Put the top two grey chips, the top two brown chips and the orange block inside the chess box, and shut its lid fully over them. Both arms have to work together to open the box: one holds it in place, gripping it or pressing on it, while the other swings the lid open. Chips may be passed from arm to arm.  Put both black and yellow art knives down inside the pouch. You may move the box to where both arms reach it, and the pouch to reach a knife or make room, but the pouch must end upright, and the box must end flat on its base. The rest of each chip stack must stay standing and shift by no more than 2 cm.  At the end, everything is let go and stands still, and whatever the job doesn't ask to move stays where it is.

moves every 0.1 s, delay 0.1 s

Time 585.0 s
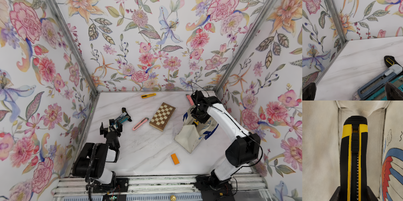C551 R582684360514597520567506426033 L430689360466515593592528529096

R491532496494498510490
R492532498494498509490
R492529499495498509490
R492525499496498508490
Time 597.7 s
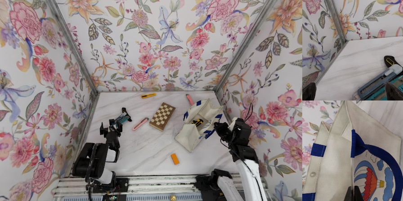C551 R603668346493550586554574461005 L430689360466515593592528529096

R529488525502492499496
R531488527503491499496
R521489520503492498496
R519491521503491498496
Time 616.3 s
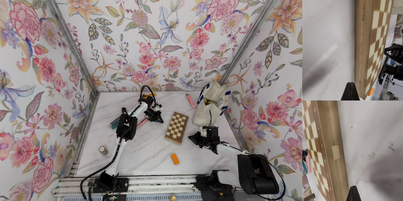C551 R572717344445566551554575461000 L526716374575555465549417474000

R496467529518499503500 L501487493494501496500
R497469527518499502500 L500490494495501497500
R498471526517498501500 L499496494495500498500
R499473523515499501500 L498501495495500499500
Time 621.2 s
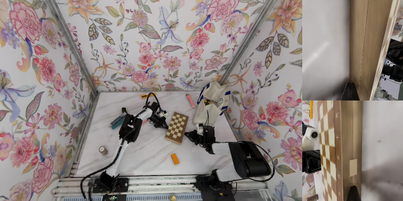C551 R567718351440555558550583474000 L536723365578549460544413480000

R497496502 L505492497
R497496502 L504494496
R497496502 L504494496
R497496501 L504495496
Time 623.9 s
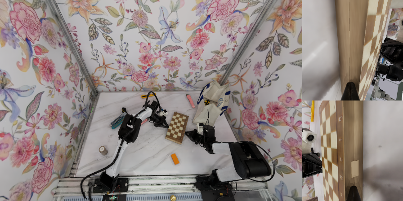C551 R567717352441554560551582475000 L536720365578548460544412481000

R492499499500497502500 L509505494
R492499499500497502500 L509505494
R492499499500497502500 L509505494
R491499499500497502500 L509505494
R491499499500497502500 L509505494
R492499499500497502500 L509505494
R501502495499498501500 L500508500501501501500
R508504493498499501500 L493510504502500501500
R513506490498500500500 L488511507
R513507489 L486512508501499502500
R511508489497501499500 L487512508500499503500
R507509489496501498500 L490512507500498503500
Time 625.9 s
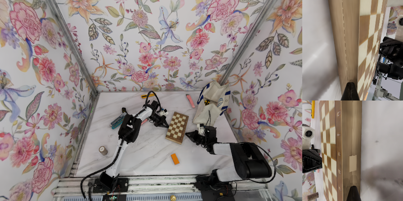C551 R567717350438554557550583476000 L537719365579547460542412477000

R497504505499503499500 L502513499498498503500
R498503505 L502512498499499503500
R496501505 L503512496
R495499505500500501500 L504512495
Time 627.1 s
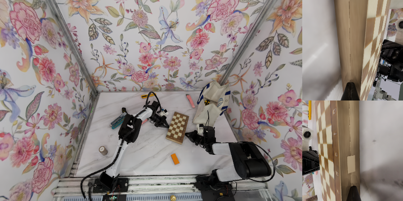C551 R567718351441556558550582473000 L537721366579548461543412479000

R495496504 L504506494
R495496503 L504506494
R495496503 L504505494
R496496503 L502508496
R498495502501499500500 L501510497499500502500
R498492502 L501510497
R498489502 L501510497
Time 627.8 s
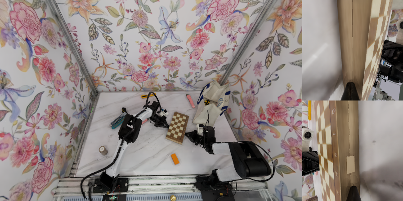C551 R567718351441556558550582472000 L537721366579548462543412479000

R498486502501499500514 L502509496
R498482502502499500506 L502509496
R497480503503499501507 L501509497
R495477504504498502500 L501508497
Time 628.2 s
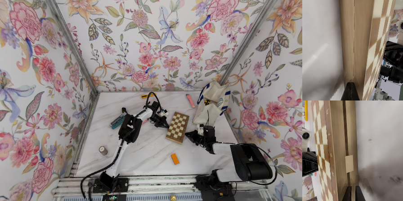C551 R568718350442558557551580470007 L538721366579548462543412479000

R496478504504498502509 L500507498
R495478504504497502506 L501507497
R494477504504497502510 L501507497
R494477505504497502507 L501506497
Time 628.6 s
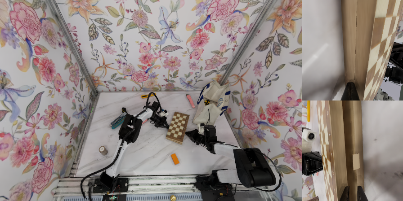C551 R568715350443559557551580469016 L538722365578549462544413479000

R493477505504497502510 L501506497
R492478505504497502507 L502505497
R491479504504497502510 L502505496
R491480504504497502506 L502504496
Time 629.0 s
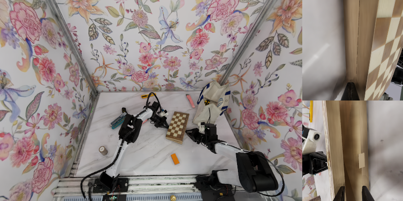C551 R568711351443559558551580469027 L538722366578550462545413479000

R490479504503498502500 L503504496
R489480504502498502500 L503503496
R489482503 L504502496
R490485502 L504502496
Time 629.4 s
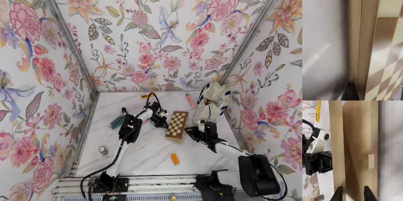C551 R566706352441556559551582473031 L537723366578550463545414479000

R492489501 L504502496
R493492500 L504502496
R493493499496501499500 L504502496
R492494499495502498500 L503502497
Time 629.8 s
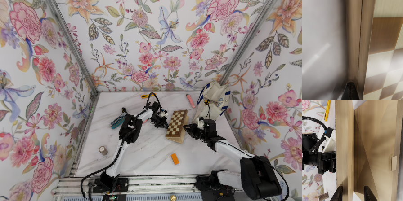C551 R562700355439553559550584477031 L538723365578550462546414479000

R491496499495502498500 L501502498
R492499499494503498500 L498502500
R493502499493503497500 L495502503
R493503500493504497500 L491503505
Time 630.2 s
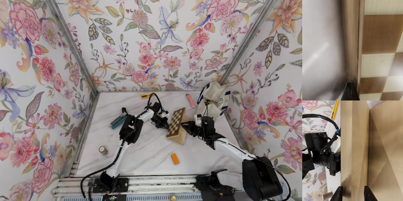C551 R557694356437551559549585480031 L540723364578549461544413478000

R492503503493504497500 L489502507
R493501507494505497500 L486502510
R488494513496506497500 L481501515501497502500
R483490515497506497500 L479500516502497502500
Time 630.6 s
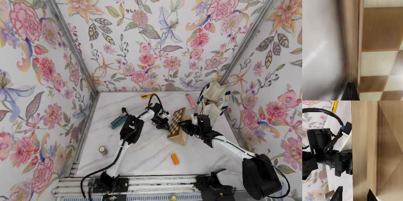C551 R551693357437553556550583477031 L540723362577548458543412479000

R486491514498506498500 L480500516502497502500
R490493513499506498500 L477499519502497502500
R494496513499507498500 L475498522503496502500
R498497511499506498500 L476498522503496502500
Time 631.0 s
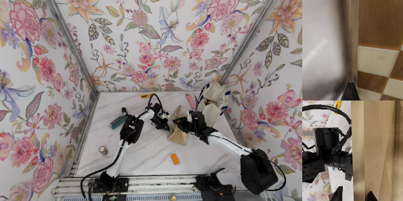C551 R543689359437554556550583476031 L539722361577548457543412479000

R498497511499506498500 L475499521502496502500
R499498511499505498500 L476499520502496502500
R497497511500505498500 L476499520502496502500
R500497510500505498500 L478501518502496502500
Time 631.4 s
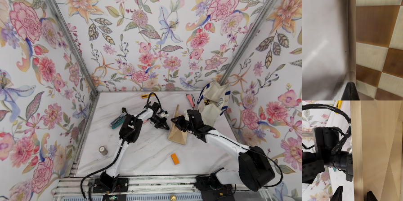C551 R540689361437555555550583475031 L537722363577548458543412478000

R501498509500505498500 L478501518502496502500
R501498510501505498500 L479501518502496502500
R499497510501504498500 L478500519502496502500
R499497511501504499500 L477500520502496502500
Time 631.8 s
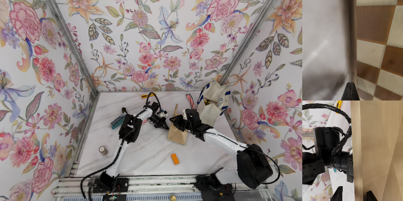C551 R538688362438556555551582475031 L536722363577548458542412478000

R499497511501505499500 L477500520502496502500
R502497509501505499500 L478501518501496502500
R504497508501505499500 L480502516501496502500
R506497508502504499500 L482502516501496502500
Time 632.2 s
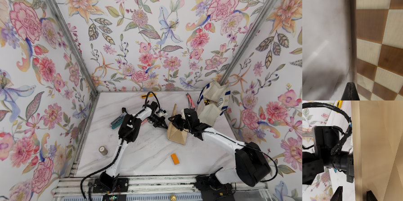C551 R536688362438556555551582474031 L535721364577548458542412478000

R506497508502504499500 L482502516501496502500
R506497508502504498500 L482502516501496502500
R506497508502504498500 L484502514501497502500
R505497507501504499500 L489502509501498502500
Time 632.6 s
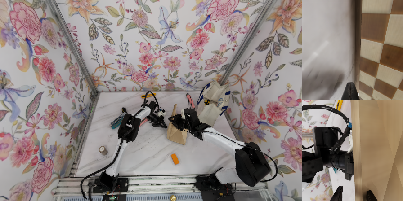C551 R536688363439556556551582474031 L531721367578548460543412479000

R504498505501503499500 L496502503
R503499503 L500502498
R502500502 L501502498
L502501498
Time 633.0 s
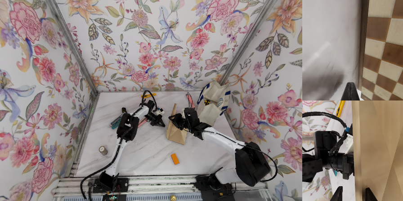C551 R537687364441556558551582474031 L529721369578549461544413479000

L502501499
hold
hold
hold
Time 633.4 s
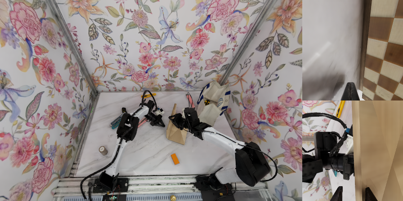C551 R537687364441556558551582474031 L529722369578549461545413479000

R513490487 L491483503
R525480474 L482467506
R543482464500493492500 L468460499498498504514
R554491458499485483500 L454459493496495509508
R561513454497478474506 L440463481493492515511
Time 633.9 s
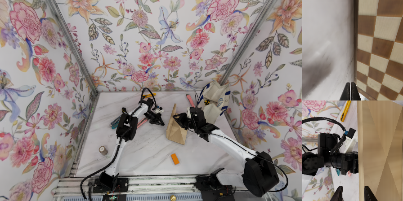C551 R546679361442554561552582477032 L526716369577550460546414480006

R562529449494473468506 L434461473494491518500
R562528445494469467506 L433465468495490519511
R561521444496467468500 L432471467496489520508
R560517445497466471505 L431479466497487521512
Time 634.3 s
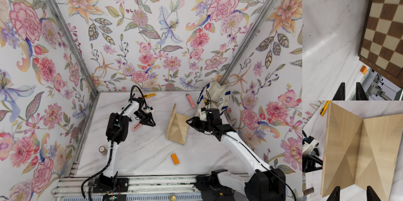C551 R568683353452571552576563485039 L506707362571560463561421490018

R559518444496465472500 L430485466497486521508
R558518445495465474505 L430487465498484522512
R556517446494464476500 L430488466499483522508
R556517448492463478505 L431489465500483522512
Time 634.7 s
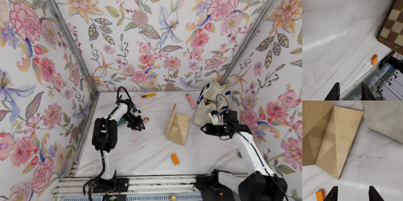C551 R592686343465584542593537504045 L485703351563572471576435502033

R556518450489463478500 L431491465501482522508
R556519452486462479500 L430493463501482522512
R556517453485462480500 L430494462501481523508
R557516454483462481500 L430495462501481523506
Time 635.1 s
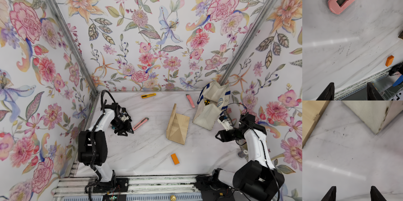C551 R618691333480594526595511530049 L461699339550585484587453517049

R557515455481463482500 L430496461501481524500
R557514456478463482500 L430499461500480525500
R558514458476464483500 L430500460500480526500
R560513458474465482500 L429502461499480528500
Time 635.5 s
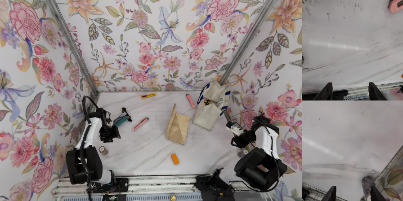C551 R637694326496599510585498553049 L442697330534594494590469531051

R562512460473466482500 L428504462499481530500
R540508469479474488500 L449504473498487522500
R519504479485483495500 L470503484499492515500
R501502486491490500500 L486501494500497508500
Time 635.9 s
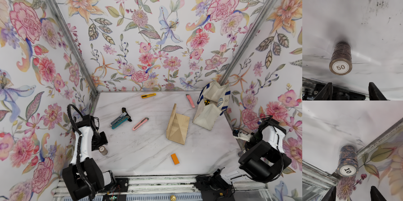C551 R656697318516598492568495573049 L424697320513599496588490547051

R494502489494494503500 L493501495500498505500
R490503490495496505500 L495501495501498504500
R489504490495497505500 L496501495501498503500
R488504490496498505500 L497500496501498502500
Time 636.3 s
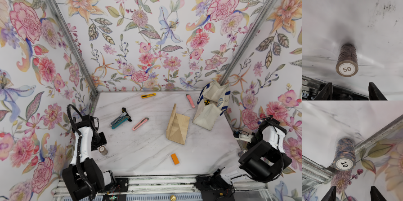C551 R658697318520598490563495578049 L422697319509600496588494547051

R489504491496499505500 L498499498
R491503493497500504500
R493503495498500503500
R496502497
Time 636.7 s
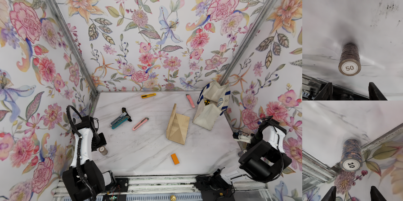C551 R656697316517598487562500579049 L422697318507600497588495548051

R498502499
hold
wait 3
L499508500
L499515499
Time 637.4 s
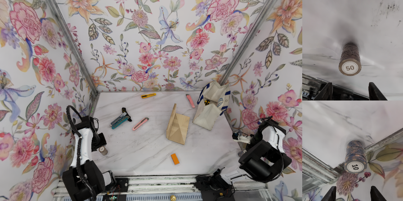C551 R655698315515598486562502579049 L422697318507600497587495548051

L499517499
L498515502
L498512504
L498511504
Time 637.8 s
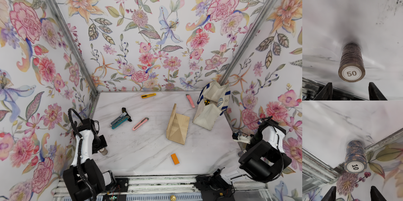C551 R655698315515598486562502579049 L421703317508600496587495549051

L499510504
L499507503
L499507503
L499509503
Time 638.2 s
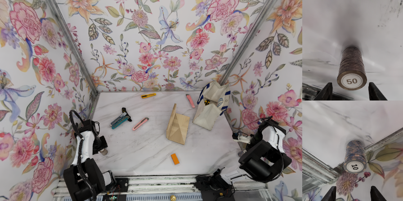C551 R655698315516598486562501579049 L421705317508600497587495549051

L499509502
L499506502
L499504502
L500502502
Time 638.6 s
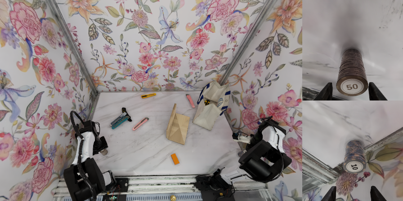C551 R655698315516598486562501579049 L421706317507600498587495550051

L500502501
L500503501
L500502501
L500502501
hold
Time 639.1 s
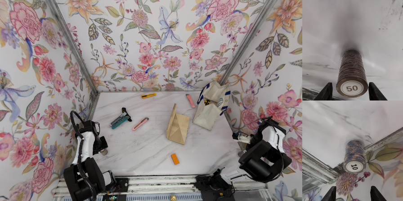C551 R655698315516598486562501579049 L421707317507600497587495549051

hold
hold
hold
hold
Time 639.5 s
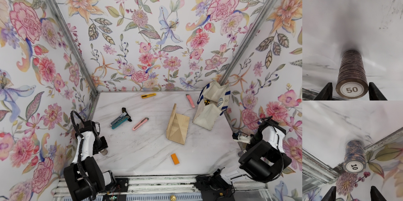C551 R655698315516598486562501579049 L421707317508600497587495548051

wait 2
L500499501500500500478
L500499501500500500478
L500499501500500501487
L500499501500500501491
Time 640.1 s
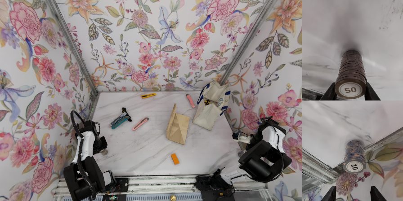C551 R655698315516598486562501579049 L421707317508600497587495548039

L500499501500500500491
L500499501500500500491
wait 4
L501486501
L502474501
L515470499499503502490
L530474493497506502490
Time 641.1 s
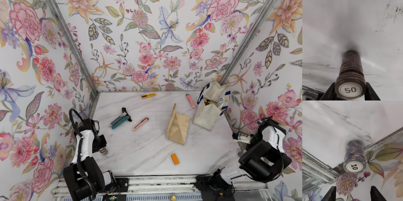C551 R655698315516598486562501579049 L421703320507600498588495548038

L532484488496506501490
L533489486495505501490
L534491489496504502490
L540491492497506502490
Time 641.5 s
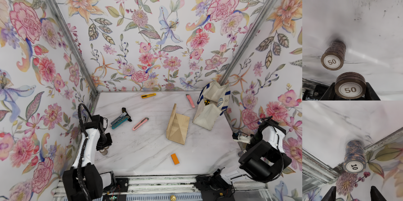C551 R655698315516598486562501579049 L433698320504600494593498536038

L530492493499503502490
L528492494500502501490
L530493496500502501490
L538493497500505501490
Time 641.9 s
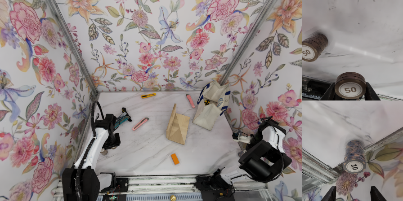C551 R655698315516598486562501579049 L444696320503600493596499528038

L529494498500503501490
L528497498499502501490
L530498498499502501490
L538498499500505501490
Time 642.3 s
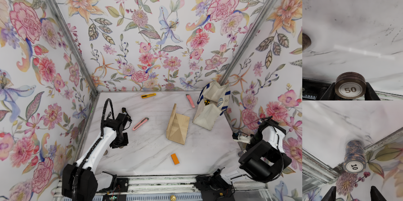C551 R655698315516598486562501579049 L456694321502600495598499519038

L529498499500503501490
L529499501501502501490
L531499502502502501490
L539499504503505501490
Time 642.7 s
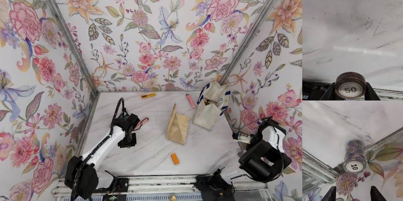C551 R655698315516598486562501579049 L467694321501600495599500510038

L530499503503503500490
L529499505504502501490
L530499505504502501490
L538499506505504502490
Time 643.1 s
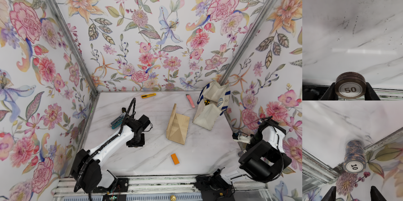C551 R655698315516598486562501579049 L481693322500600497600500502038

L530500504504503501490
L529500506505502501490
L530500505506503501490
L538500507507504502490
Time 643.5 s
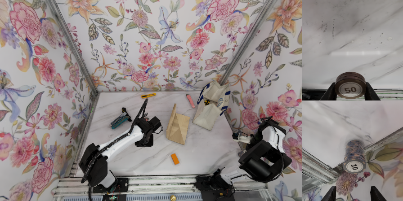C551 R655698315516598486562501579049 L491693323500600501600500495038

L530501505506503502490
L529501506506502502490
L530501507507502502490
L537501508508504502490
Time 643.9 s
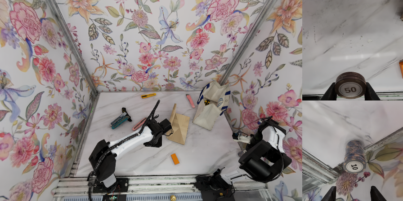C551 R655698315516598486562501579049 L504694325500600506599501489038

L528502506507503502490
L528503507507503502490
L530502509508503501490
L537503512509504501490
